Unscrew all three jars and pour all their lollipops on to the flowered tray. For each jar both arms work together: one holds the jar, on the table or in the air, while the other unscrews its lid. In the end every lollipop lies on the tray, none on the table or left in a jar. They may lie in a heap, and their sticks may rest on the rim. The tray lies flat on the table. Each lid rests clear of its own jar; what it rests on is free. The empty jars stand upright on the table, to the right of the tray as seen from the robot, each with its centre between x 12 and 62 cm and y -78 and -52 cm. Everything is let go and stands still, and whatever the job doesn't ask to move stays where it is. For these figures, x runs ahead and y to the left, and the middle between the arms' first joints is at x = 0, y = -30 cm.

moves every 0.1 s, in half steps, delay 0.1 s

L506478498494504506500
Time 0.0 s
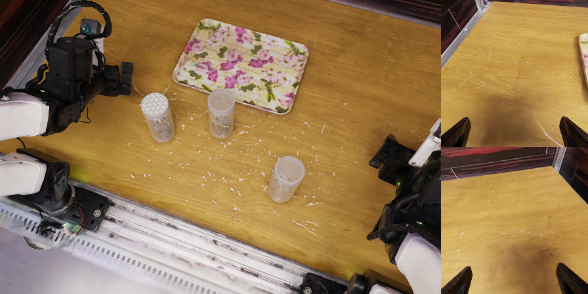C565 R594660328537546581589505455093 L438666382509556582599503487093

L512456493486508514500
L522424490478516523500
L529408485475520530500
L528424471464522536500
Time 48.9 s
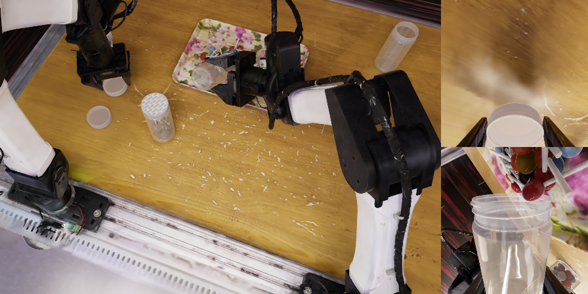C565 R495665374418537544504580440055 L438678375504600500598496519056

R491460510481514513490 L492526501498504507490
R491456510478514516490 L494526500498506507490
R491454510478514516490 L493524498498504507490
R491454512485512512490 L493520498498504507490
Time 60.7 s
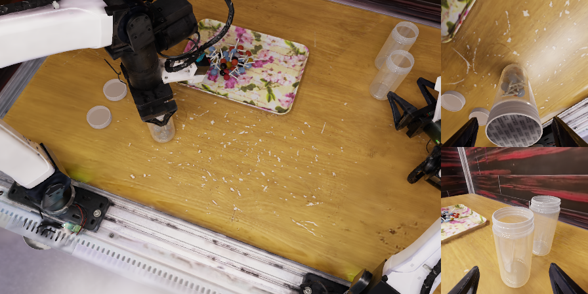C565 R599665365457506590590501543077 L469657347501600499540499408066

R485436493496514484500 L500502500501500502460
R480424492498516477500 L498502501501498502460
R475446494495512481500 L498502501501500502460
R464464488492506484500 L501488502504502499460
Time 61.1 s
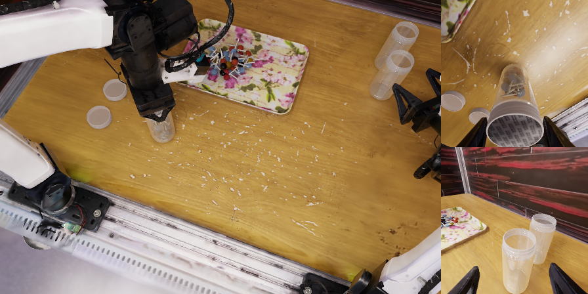C565 R597652363462508592592492539077 L469657347501600499540499408056

R455476482489502487500 L503476501504504494490
R449480478487500488500 L505468502506506494490
R442472474489494487500 L517448505508510487490
R437474472491490486500 L528428507512514481490
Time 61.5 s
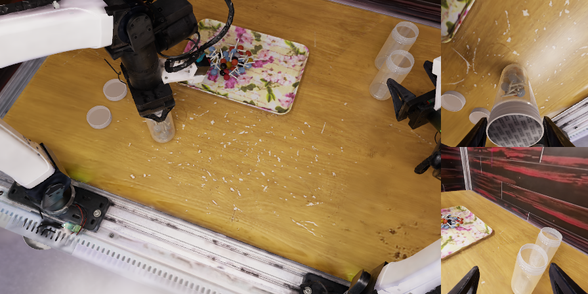C565 R589644360462512592591484539077 L469656347500600499539499408056

R438486469489488487500 L537418508513516476490
R431492468490484489500 L547414506513518472490
R428494465488480490500 L555414504511518472490
R428496465488480491500 L556420503509518473490
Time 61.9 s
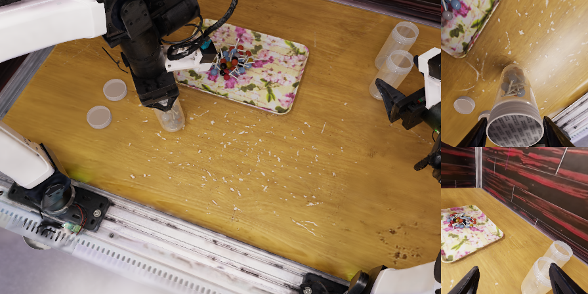C565 R579637355457516589586477546077 L474648349509600504533501406056

R421494465490476491500 L563422505508518474490
R416496462491474493500 L566432506506518475490
R417500464491474493500 L569440507504518477490
R414500468491474493500 L572444506504518475490
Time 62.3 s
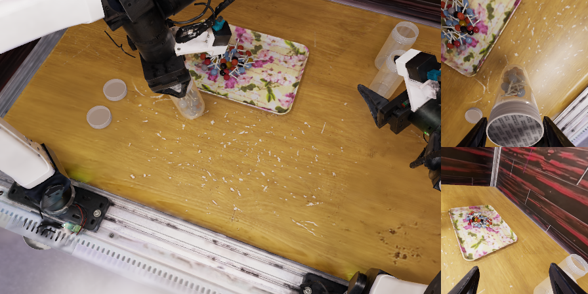C565 R568632350449520583578471555077 L483638351519598507526501403056

R411500471491474493500 L577442506504518475490
R415500476494476494500 L575440507504516475490
R417498488495478493505 L579440507505516473490
R418498498497482491505 L579440507505516473490
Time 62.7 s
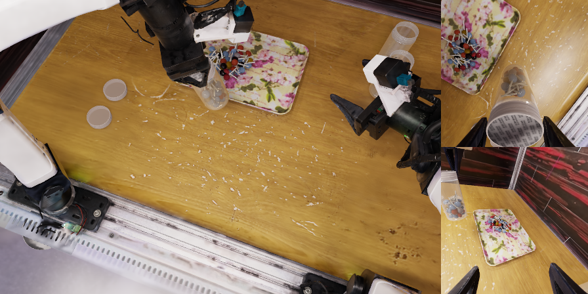C565 R554630345438524574568469567078 L493632352528596506519501402056

R421500505497484491500 L577444506505516473490
R423496517499490492500 L580442509505514473490
R426494531504492492500 L579444507505514473490
R431494538504496492500 L577444508505514473490
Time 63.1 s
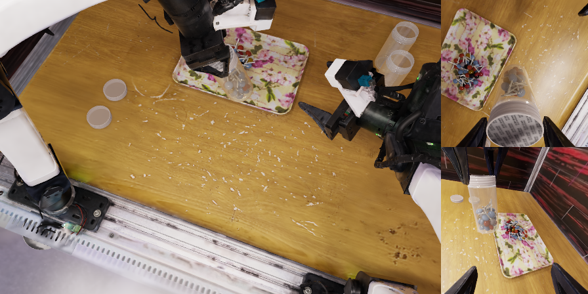C565 R539631343430528566558468575081 L503627354536593505513500401056

R443498548502500495500 L565450504506512475490
R455498551 L555456504504510477490
R465498549504506499500 L546458503505508479490
R470496545504506501500 L542460504506508481490
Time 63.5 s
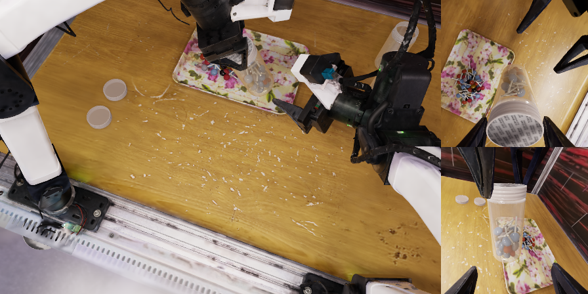C565 R529633347428531562553467578081 L511624355541591504510500400056

R478492540504504501500 L537462503506508481490
R479488537504504501500 L530466502505506483490
R483488534505504502500 L526466501505506483490
R482490532505504502500 L523468500505504485490
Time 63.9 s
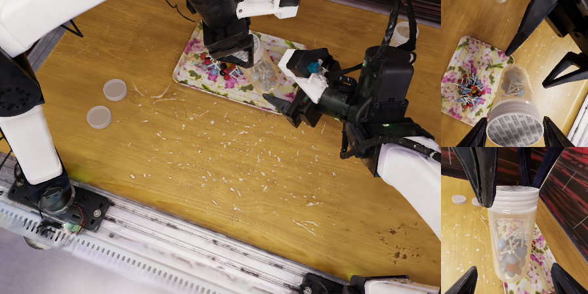C565 R525634350428531562553466578081 L513623355543590504508500400056

R483494530 L523468500505504485490
R483492530 L522468501505504485490
R484490531 L522468503505504485490
R487490528 L520472501504504488490
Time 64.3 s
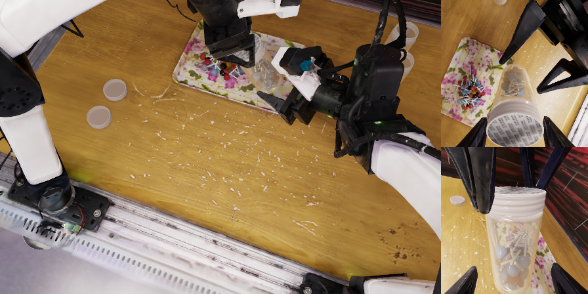C565 R523635352428531562553466578081 L514622355544590504508500400056

R490490525 L513480502503504490490
R492488520 L508490499
R494488519
R494488519
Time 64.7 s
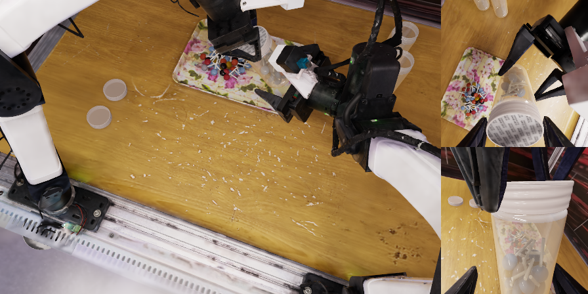C565 R522635353429531563553465577081 L516619355549587504506502400056

R494490517
R495492515
R497496510
R499498504
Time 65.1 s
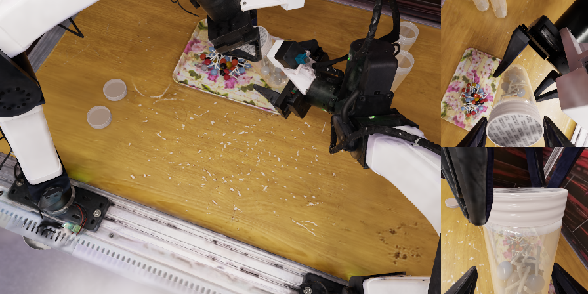C565 R521634355429530564554465576081 L516619355549587504506502400056

hold
hold
hold
hold
R500500500499500498460
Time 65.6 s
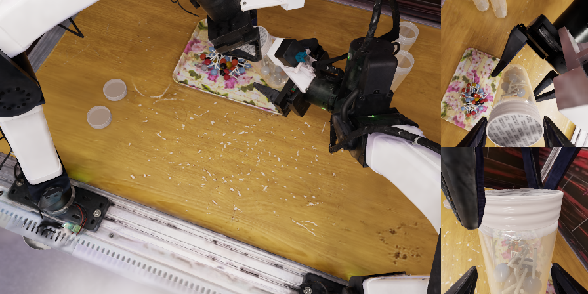C565 R522634355429529564555465576081 L516619355549587504506502400056

R500500500500500500460
R500500500500500500460
R499500496498498501460
R499500496498498501460
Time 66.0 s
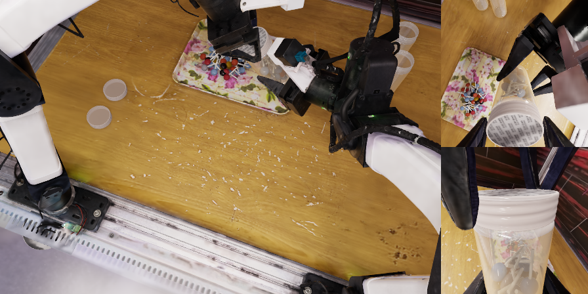C565 R522634356430529565555465576055 L516619355549587504506501400056

R499500496498498501460
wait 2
R499502498 L499500503478458497490
L501500502454416496490
R501502497 L501500502433380492490
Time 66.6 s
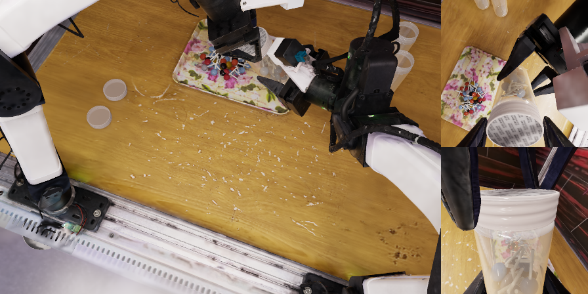C565 R522634355429529564555465576055 L516619355549587504513497401056

R502504499 L501500502423362492490
R503504501 L501500502418352491490
R504506501 L501500504416350492490
R504508501 L501500502414348491490
